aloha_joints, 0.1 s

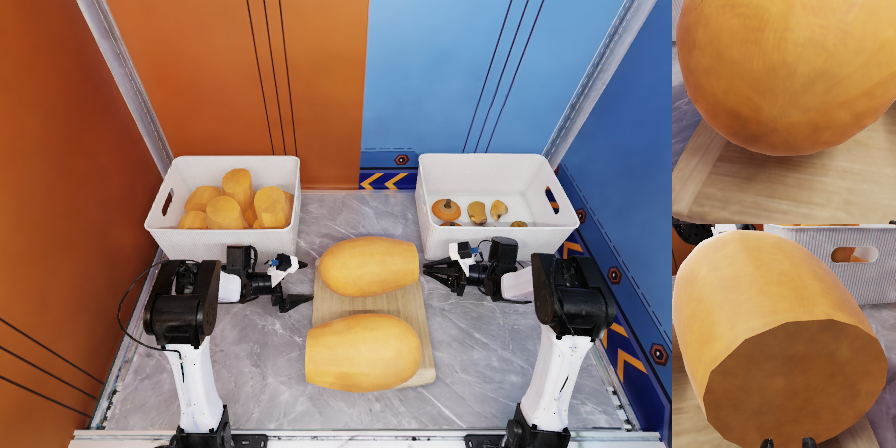R joints -5 122 54 33 -82 -35, 398 -174 77, 20 98 -9, 98 -20 2, 15. L joints 0 118 52 16 70 51, 380 143 48, 21 -94 -26, -98 -20 -9, 93. Camera -129 57 873, 65 1 -76, 0 -100 -1
[-0.004, 2.051, 0.907, 0.283, 1.221, 0.897, 1.00, -0.085, 2.124, 0.940, 0.574, -1.426, -0.606, 0.16]

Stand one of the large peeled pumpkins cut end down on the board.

[-0.022, 2.123, 0.937, 0.444, 1.316, 0.825, 1.00, -0.082, 2.128, 0.917, 0.632, -1.418, -0.561, 0.15]
